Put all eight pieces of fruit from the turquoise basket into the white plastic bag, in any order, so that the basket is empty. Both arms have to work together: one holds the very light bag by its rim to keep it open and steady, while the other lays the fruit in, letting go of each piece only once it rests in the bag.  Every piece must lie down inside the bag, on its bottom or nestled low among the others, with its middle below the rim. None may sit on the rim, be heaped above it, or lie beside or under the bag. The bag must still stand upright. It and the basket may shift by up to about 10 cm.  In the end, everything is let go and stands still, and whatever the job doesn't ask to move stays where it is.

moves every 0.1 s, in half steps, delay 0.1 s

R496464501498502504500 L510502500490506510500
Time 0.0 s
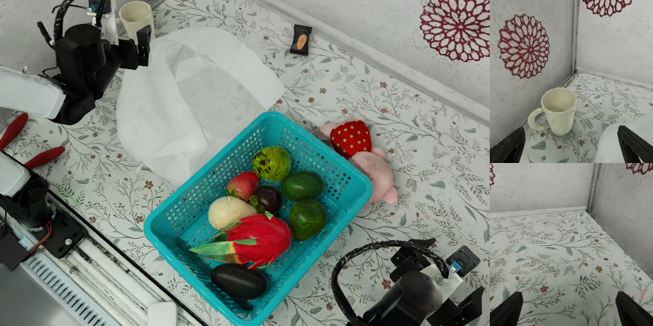C562 R588674298582524552554496416093 L439662418513520597599503486093

R493428501496504508500 L521502501478514520500
R458388508497506513500 L540498501465522533500
R425384512492510519500 L555490502457530542500
R389450505479516540500 L562508494448534550488
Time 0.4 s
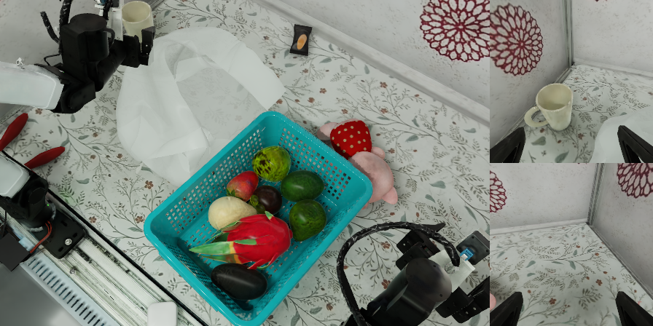C562 R583652302581518556556500417093 L444659420517533593597511479093

R382512490464526557500 L561532484438536557488
R380560476453538572500 L556552478432536563476
R380570466448546578500 L550560473430538567482
R369570462451548573500 L542558469435536563477
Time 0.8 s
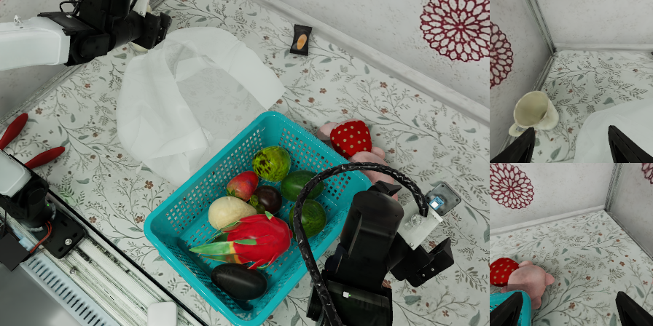C562 R564648310574542552555507417093 L454658422521556580589524460069

R354566459455548565500 L535548467440532556486
R341560456458546557500 L526542466449528549484
R345550455460546553500 L521534465456524541490
R356538459465546549500 L505526468468516531495
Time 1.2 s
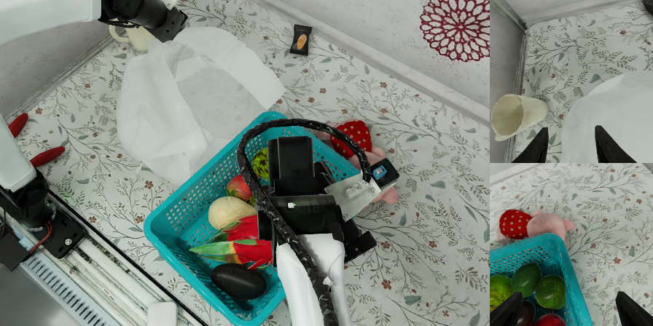C562 R539657314559574533542507409093 L462662421515579560574531441045

R364530466468542546500 L497516474479510519500
R383524466473538540495 L491510479489506512500
R400520468474532534495 L496504488495504507500
R441512465478524520500 L501498494
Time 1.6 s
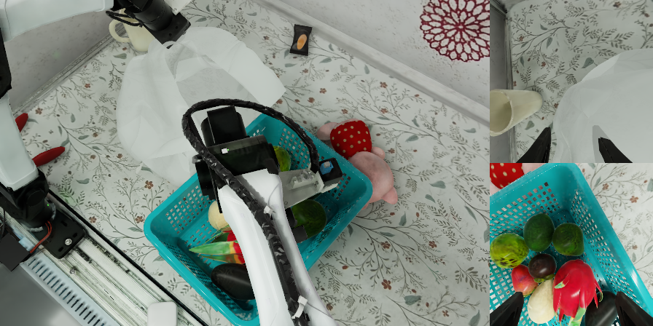C562 R516662316542589517528506404090 L462665418510586551569531434042

R475506466482518509500 L502498496
R498502466486512501500 L503496497
R506500469487508497500 L503494500
R508498475489504496500 L503494503
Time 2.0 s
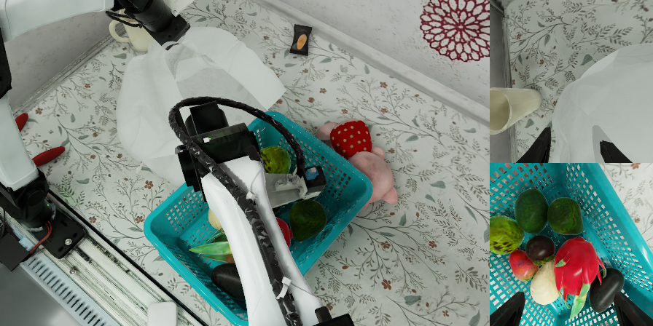C562 R509664314536593511520504402089 L462665417509586550568531433042

R508498478489504496500 L503498503
R508498481489502496500
R504498486493502498500
R505500491
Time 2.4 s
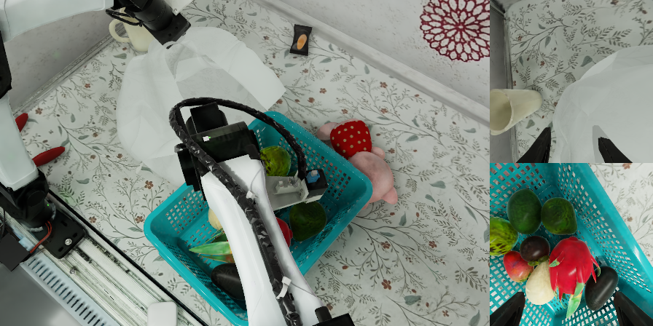C562 R510664312536593507519500402089 L463665417510586550567532433042

R503500495
hold
hold
hold
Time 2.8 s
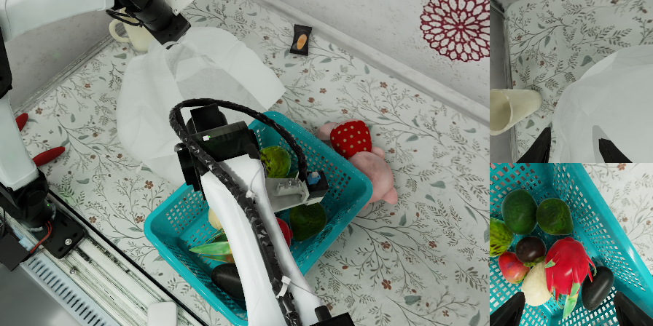C562 R510664311537593506518499402089 L463665417509586550567532433042

hold
R498536504502498499495 L493528508
R499572508502498499495 L489558514
R499604508 L482586519
R497612515 L479600519
R493600523508498501500 L482584525
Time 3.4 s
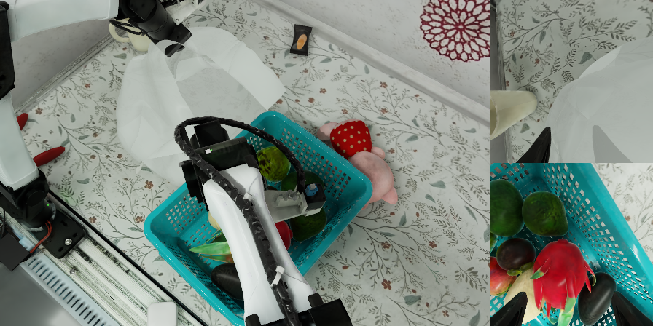C562 R511676309538592502518494402084 L461676418508587549566532432042

R493588526510498502500 L487566526
R492566525513498503500 L493546523503502495500
R496562508 L492538519503502495500
R501548494 L493524513
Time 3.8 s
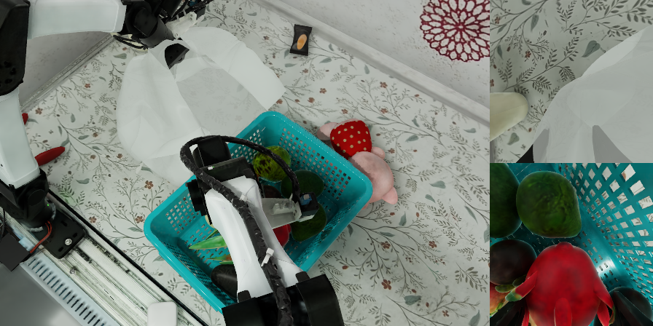C562 R510685314536593508518502402084 L460684420508587549566532432042

R501534489493500498500 L492516506
R501518492 L494512502
R501512494 L492512499
R501510494 L490512498
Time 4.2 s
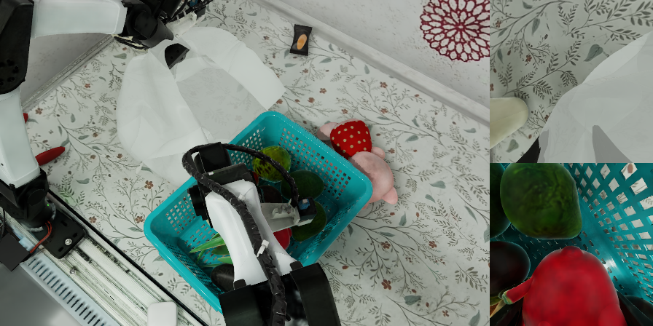C562 R510689313537593507518500402084 L460685422510586551566533433042

R501510494 L489514496
R499508496 L490510498
R499506498 L494504499
R499504498
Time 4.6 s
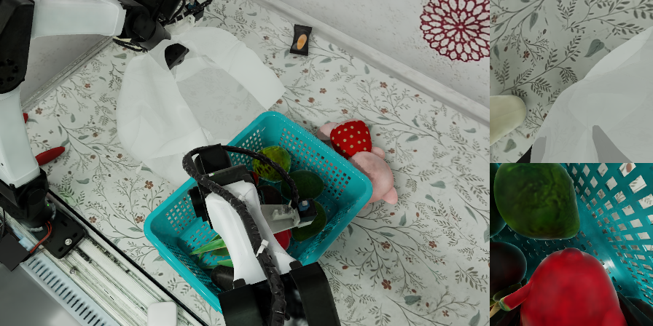C562 R510690312537593506518499402084 L459686422509586550567532432042

hold
hold
hold
hold
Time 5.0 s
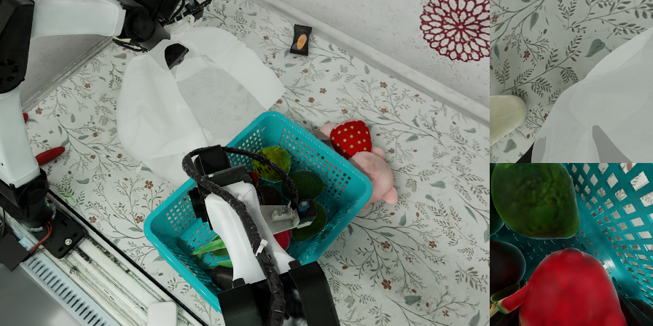C562 R510690312537593506518499402084 L459686422509586550567532433042

R500500500500500500468 L498498501500500500460
R500500500500500500468 L500500500500500500460
R500500500500500500476 L500500500500500500480
R500500500500500500477
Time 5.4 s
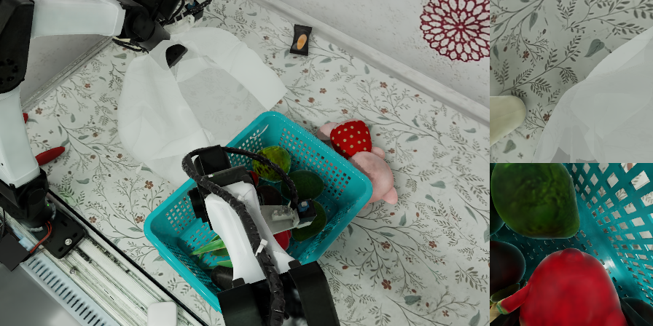C562 R510690312537593506518499402076 L459686422510586550566531432004

R500500500500500500477
R500500500500500500477
R500462500502496499490 L500496500
R502424499503494497490 L500492500
R501370502506488498490 L500494500
R499322508510486497490 L500492500
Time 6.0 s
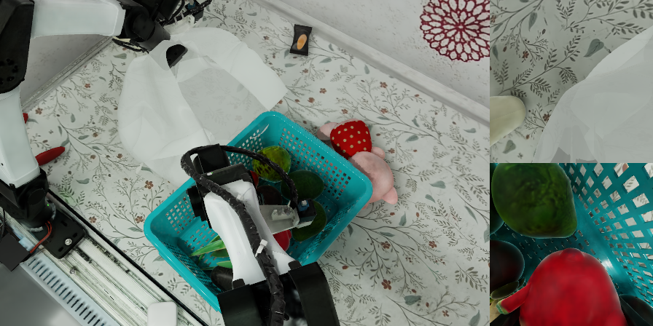C562 R510688312537593505519498402076 L459686421510586549566531432004

R495300529515482496490 L500492500
R493306539511480491490 L500492500
R489348560510472484490 L500492500
R486392575508464478490 L500492500
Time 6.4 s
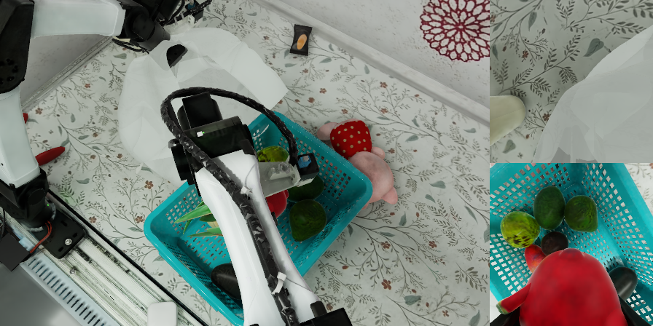C562 R506655323534591522527512405076 L459687421510586549566531432004

R483444591510450468490 L500492500
R482468605518438465490 L500492500
R473478629528432465490 L498492501
R465478660538430467490 L498494501
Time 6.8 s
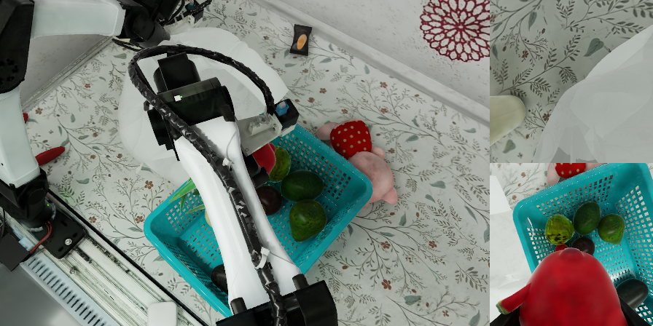C562 R501652337538586533552510415076 L459687421510586549566531432004

R455482686542432469490 L500494503
R448480699544432472490 L501494502
R449472688550430473490 L501494502
R455464670553426473490 L500494503
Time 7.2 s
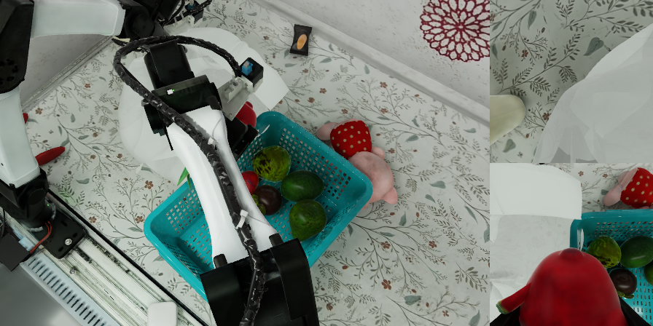C562 R494657359534579552576510436076 L459687421510587549566531432004

R460464651551428474490 L503494503
R462474644548432477490 L503494503
R464502640535450482490 L503494503
R462524634520464486490 L503494503
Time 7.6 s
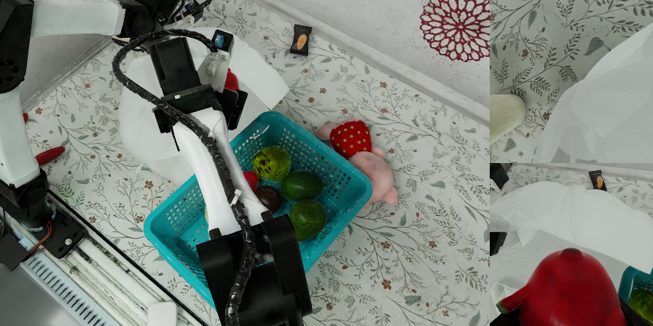C562 R487661380520565573595507469076 L459686421509587549566531432003

R464538614511474491490 L501496502
R472536592509480495490
R485536558505484496490
R494536546505488496490
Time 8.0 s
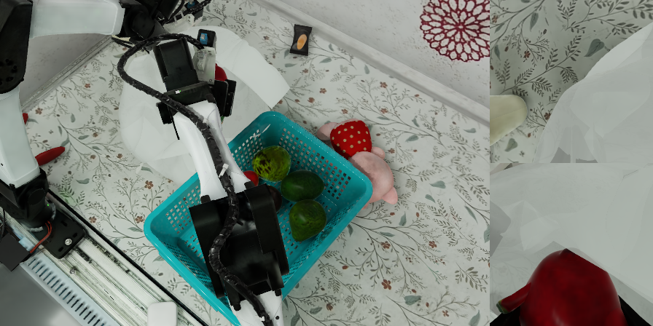C562 R481675393515566573598501478076 L459686421510586549566532432003

R501532540506490498490
R506528542506490498490
R511508555511492501490
R516488567515494503490
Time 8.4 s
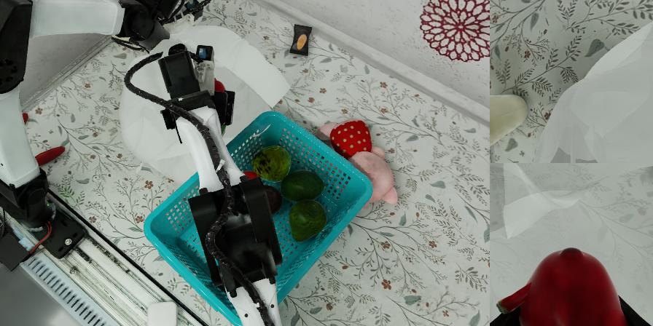C562 R481688395514570570599497483076 L458686421509586550566532432003

R519494559515496503490
R518502545511498501490
R513504528507498499490
R510504522506498501490
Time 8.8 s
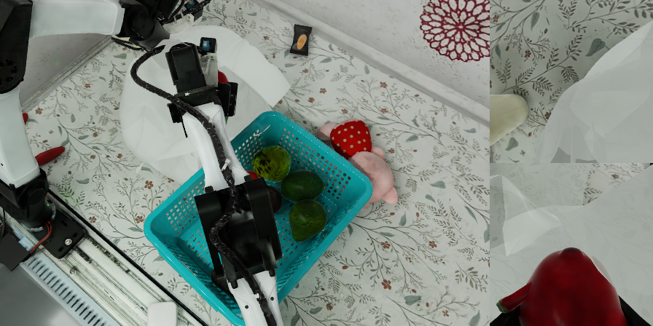C562 R482687401513568573599499484076 L458686421509586550566532432003

R511504517
R511504514
R511504514
R511504514
R511504514
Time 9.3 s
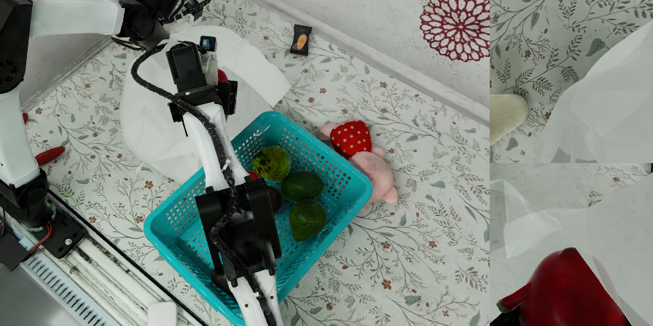C562 R482687402512567573599499484076 L458686421509586550566532432003

R509504511
R508504507
R505506503
R503506500
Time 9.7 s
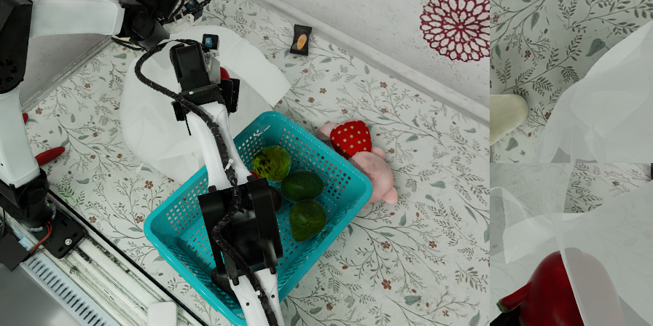C562 R483687403511566574599500485076 L458686421509586550566532432003

R502504499
R502504499
R502504499
R502504499
R500504497
R502504499
R500504497
R500504497
R502504496
R502504496
R502504496499500498516
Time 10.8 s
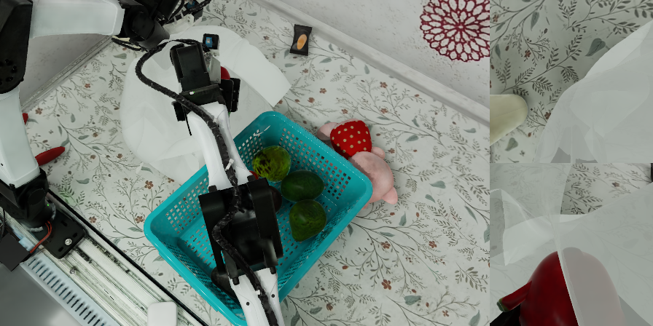C562 R483687404511566575599500485076 L458686421509586550566532432003

R500504497499500498516
R500504497499500498513
R498490501
R495472504506500501500
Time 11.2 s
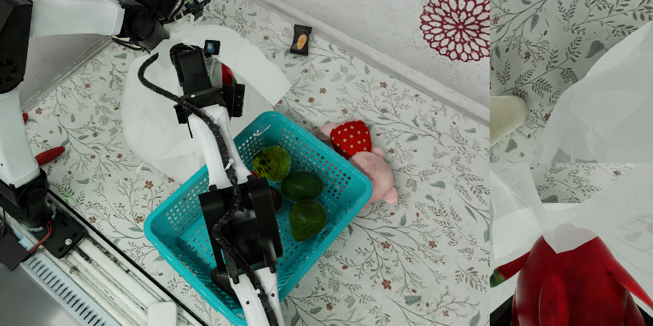C562 R484692402513569572599498484091 L459686422510586550566532432003

R493466508508500501500
R490432498510494502500
R488396489509490505500
R487350464512484506500
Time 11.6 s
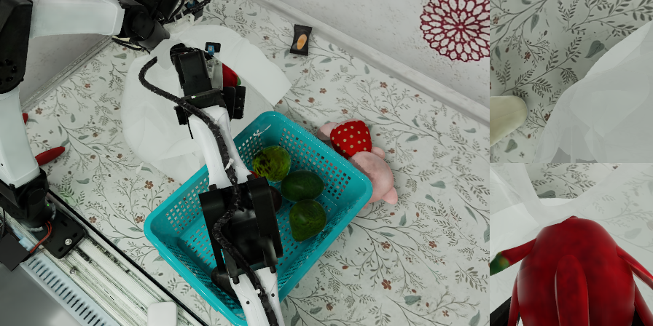C562 R484693401514569571599496485091 L459686422510586550566532432003

R485300453518480509500
R491290425518476509500
R495304409520474509500
R501360393509466508500
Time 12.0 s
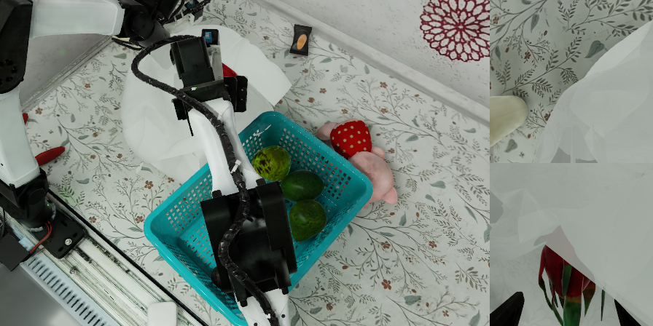C562 R485672391508568573600497492091 L459686422510586550566532432003

R504406394499458506500
R502442411487444503500
R500464418476434502500
R498480412468424498500
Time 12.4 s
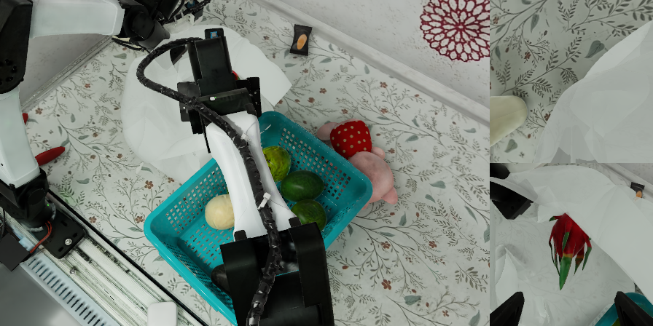C562 R488659376494570571599498510091 L459686422510586550566532432003

R495488399462418497500
R497486372462416500500
R500484348463414502500
R506492326460414501500
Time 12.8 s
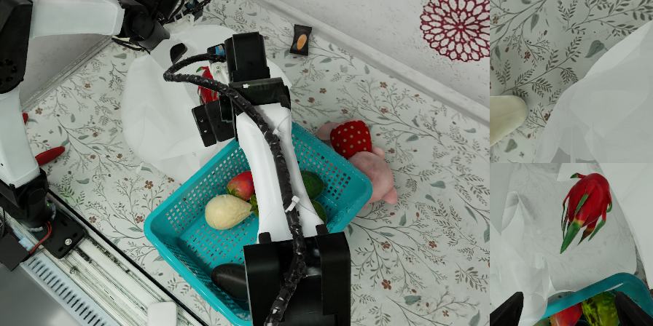C562 R492662361475585546589501546091 L459686422510586550566531432003

R508496313458414503500
R510502309456416502500
R513508307456416502500
R514506317457420504500
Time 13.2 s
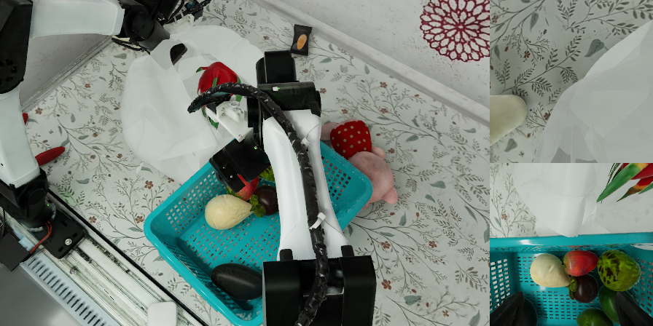C562 R495665340467592520569509572091 L459686421510586550566531432003

R516500325460426504500
R512492349464436506500
R510488363468444505500
R505482404479462506500
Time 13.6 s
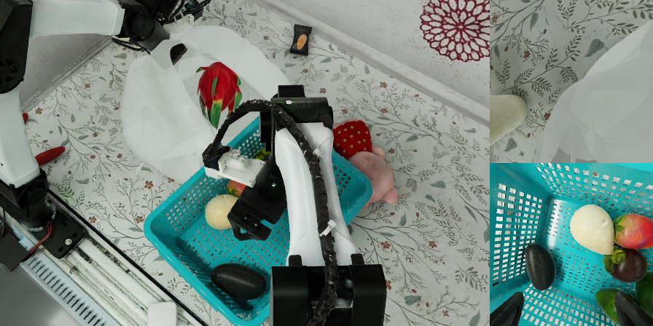C562 R498670317467594491542523588091 L459686421510586550566531432003

R500478436487476506500
R496476460492488506500
R493476469492494506500
R492476471492498506500
